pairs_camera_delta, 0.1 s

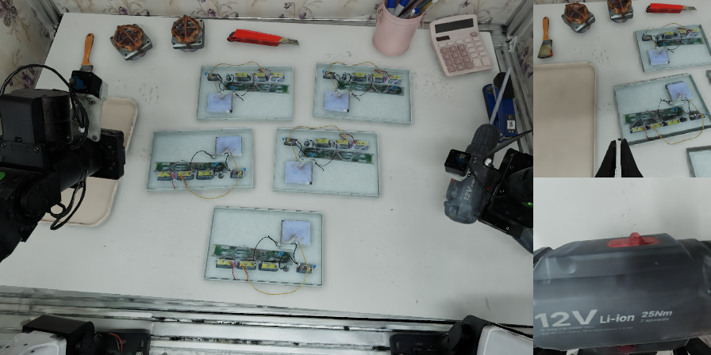R 390 34 651, 8 18 98, 46 -88 12, 86. L -250 -62 627, 11 -33 94, 99 12 -8, 3. Camera 718, -1 -42 -91

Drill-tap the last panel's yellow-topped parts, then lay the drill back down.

R: position x=-13 y=+45 z=+5 rotation rx=-9.9 ry=-4.6 rz=-4.4 grip=-40 | L: position x=+0 y=+0 z=+0 grip=+1
